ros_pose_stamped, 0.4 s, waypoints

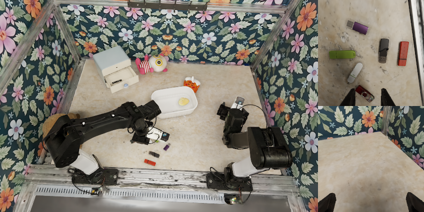R 354 -353 98, 90 -32 -31, -34 -94 1, 92. L 155 78 98, -3 -21 -98, -96 27 -3, 34. Camera -197 30 944, 54 0 -84, 4 -100 2
right_pose: {position: {x: 0.3541, y: -0.3530, z: 0.0980}, orientation: {x: 0.796, y: -0.135, z: 0.580, w: 0.104}}
right_gripper: {position: 0.0916}
left_pose: {position: {x: 0.1547, y: 0.0778, z: 0.0982}, orientation: {x: 0.600, y: -0.793, z: 0.077, w: 0.077}}
left_gripper: {position: 0.0338}

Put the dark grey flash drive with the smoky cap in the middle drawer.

right_pose: {position: {x: 0.3542, y: -0.3530, z: 0.0981}, orientation: {x: 0.796, y: -0.135, z: 0.580, w: 0.104}}
left_pose: {position: {x: 0.1244, y: 0.0595, z: 0.0653}, orientation: {x: 0.576, y: -0.808, z: 0.070, w: 0.100}}
left_gripper: {position: 0.0345}
